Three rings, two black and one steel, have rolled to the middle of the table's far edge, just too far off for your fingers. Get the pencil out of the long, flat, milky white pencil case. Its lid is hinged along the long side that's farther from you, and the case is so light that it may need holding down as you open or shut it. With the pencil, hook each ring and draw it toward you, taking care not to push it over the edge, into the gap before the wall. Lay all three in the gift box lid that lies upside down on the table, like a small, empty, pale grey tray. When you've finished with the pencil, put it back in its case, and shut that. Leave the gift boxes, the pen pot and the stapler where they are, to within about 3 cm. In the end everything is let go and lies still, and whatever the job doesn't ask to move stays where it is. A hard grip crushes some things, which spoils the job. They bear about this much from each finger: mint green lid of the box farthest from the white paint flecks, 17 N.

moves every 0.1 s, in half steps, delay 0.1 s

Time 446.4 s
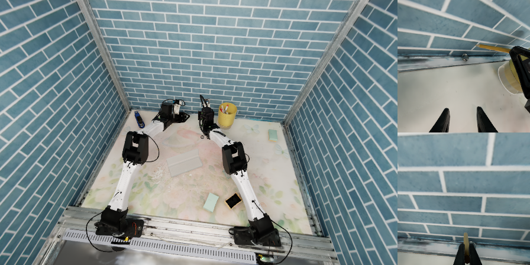C551 R513688457497511599600500503006 L483700442563546562576450460030

R517602489475506492496
R513576489481504493496
R509540493490502495496
R504506498
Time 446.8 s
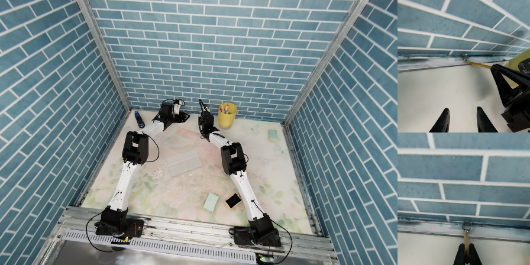C551 R514701455499521598600497502006 L483700442563546562576450460030

R502504498
R504504498
R504504498
R502504498
hold
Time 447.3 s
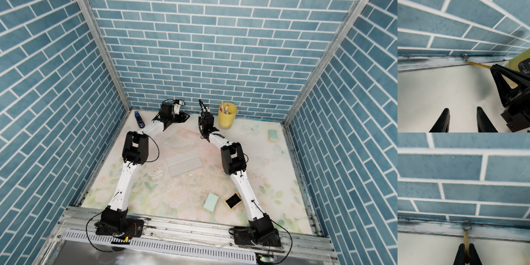C551 R514701455499521598600497501006 L483700442563546562576450460030

hold
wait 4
R504508498
R504514498496500498496
R504516500
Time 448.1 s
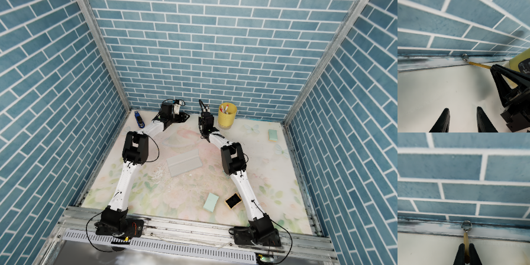C551 R514701455499521598600497501006 L483700442563546562576450460030

R504520500494500498496
R506522500
R506522500
R506522502496502498496
R506524502
R508522503498502500496
R508522503
R508520503500502500496
R508520505
R508520505502502502496
R508520505
R509516507
R507512507504502502496
R504506506
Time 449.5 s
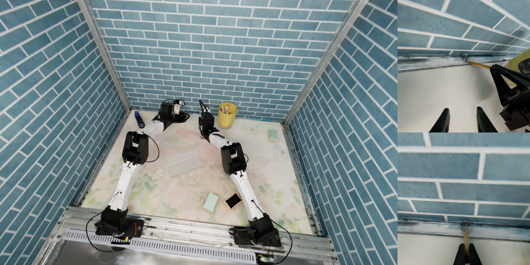C551 R515702455500520598600497501006 L483700442563546562576450460030

R500500506504500502496
R500500506
R500500506
R500500506
R500500506
R500500506
R500500506
R500500504
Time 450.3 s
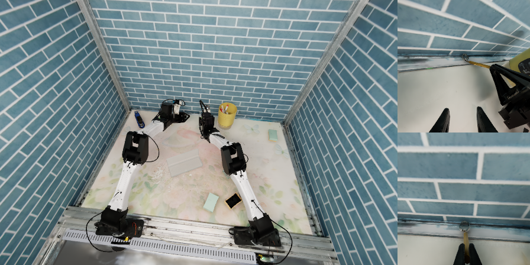C551 R515702456500519598600497500006 L483700442563546562576450460030

hold
hold
hold
hold
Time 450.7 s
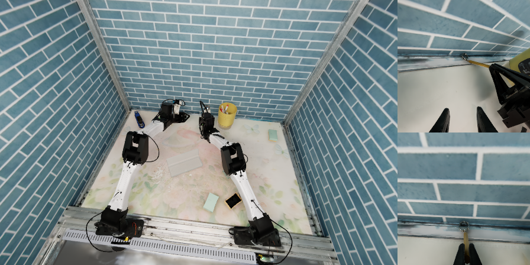C551 R515702456501518598600498500006 L483700442563546562576450460030

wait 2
R498498500502498502509
hold
R496498500
R494498498
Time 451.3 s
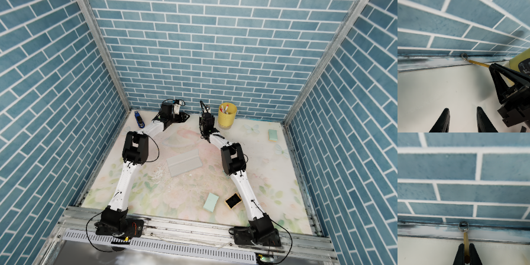C551 R515702456500518598600498500006 L483700442563546562576450460030

R494498498
R494498498
R496498500
R494498500
R496498500
R496498500
R496498498
R496498498
R496498500
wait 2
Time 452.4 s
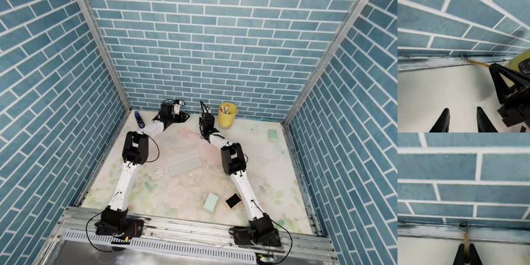C551 R515702456500517598600498500006 L483700442563546562576450460030

R496498500
R496498498500498500500
R494498498
R494498498
R494498498
R494498498500498500500
R494498498
R496498498
R496498498
R494498498
R496498498
R494498498
R496498498
R496498498
R496498498
R496498498
R496498498
R496498498
R496498498
R496498498
R496498498
R494498498
R494498498
R492496499
R492496499
R494496498
R494496498
R494496498
R494496498
R496496498
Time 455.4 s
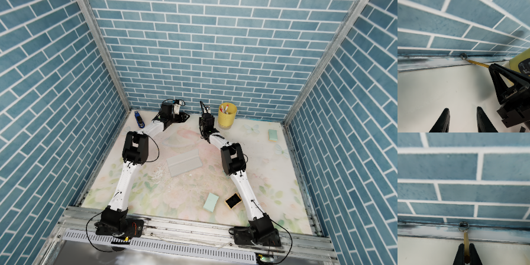C551 R515702456500517599600498501006 L483700442563546562576450460030

R498496500
R500494500
R500494502
R502494502
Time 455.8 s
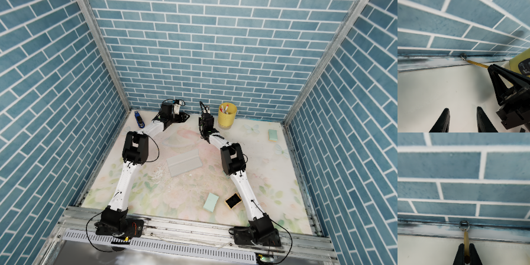C551 R514702456499517598600498501006 L483700442563546562576450460030

R500494500
R502496502
R502496502
R502494502
R502496502
R502500502
R502506500500500500500
R502508502
R502508502
R502508502
R502508502
R502508504502500502500
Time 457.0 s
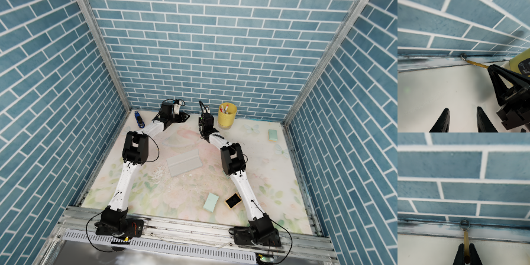C551 R514702456499518598600498501006 L483700442563546562576450460030

R502506504
R500504504
R500502504
R502502504
R504502504
R504502504
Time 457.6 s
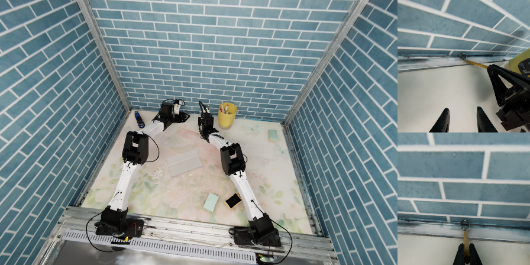C551 R513702456499518598600498502006 L483700442563546562576450460030

R504502504
R506502504
R506502504
R506502504
R504502504
R504502504
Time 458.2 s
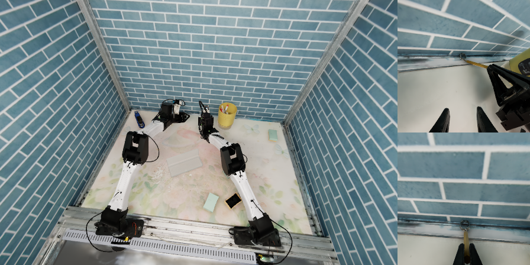C551 R513702456499518598600498502006 L483700442563546562576450460030

R506502502
R504504502
R504504500
R502504500
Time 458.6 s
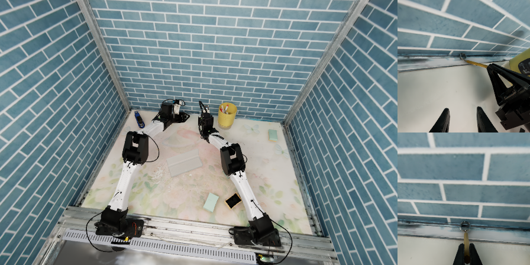C551 R513702456499517599600499502006 L483700442563546562576450460030

R500502500
R498500500502498500500
R498498500
R498494500
R498492500
R496490500
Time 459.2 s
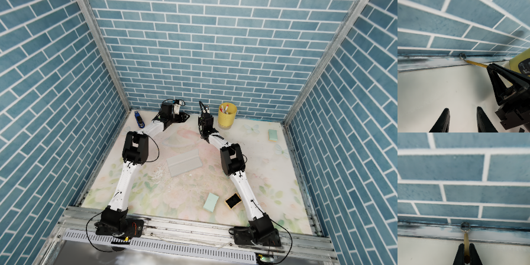C551 R513702456499517599600499502006 L483700442563546562576450460030

R496488502502498502500
R496486502
R498482502
R496480502504498502500
R496478502
R498476504
R500486504
R500494504
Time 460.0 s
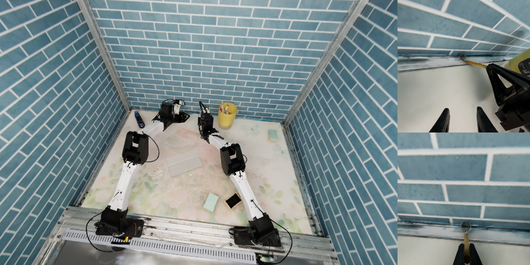C551 R513702456497516599600500503006 L483700442563546562576450460030

R500494502
R500498502
R500504502500500498500
R502506502
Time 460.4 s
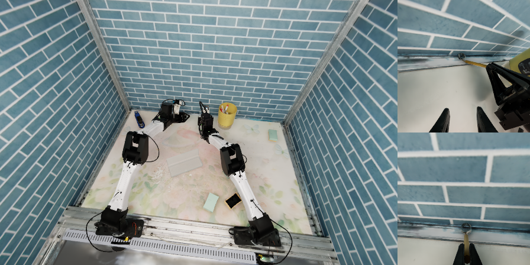C551 R512702457497515599600500503006 L483700442563546562576450460030

R502510502
R502512500
R500514500
R500516498496500496500
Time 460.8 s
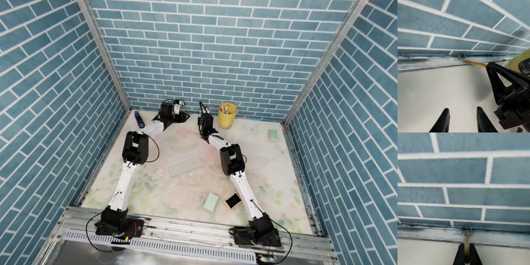C551 R512701457497514599600501503006 L483700442563546562576450460030

R500518498494500496500
R502522498494500496500
R502522498494500496500
R502524498494500496500
R502526498492500497500
R502528498492500495500
R502530496492500495500
R502532496492500495500
